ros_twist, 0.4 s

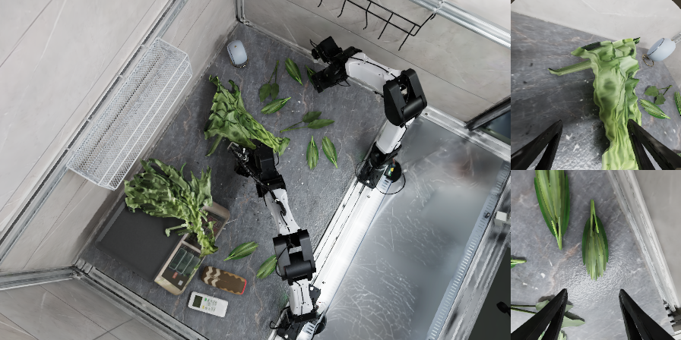R 320 -466 62, 16 -10 -98, -52 -85 0, 71. L 439 -76 82, 72 -31 -62, -12 -94 33, 90. Camera 235 199 1312, 11 -19 -98, -86 -50 0

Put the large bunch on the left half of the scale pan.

right_twist: {linear: {x: 0.000, y: 0.000, z: 0.000}, angular: {x: 0.00, y: 0.00, z: 0.00}}
right_gripper: {position: 0.070}
left_twist: {linear: {x: 0.001, y: -0.001, z: -0.008}, angular: {x: -0.01, y: 0.00, z: 0.00}}
left_gripper: {position: 0.090}
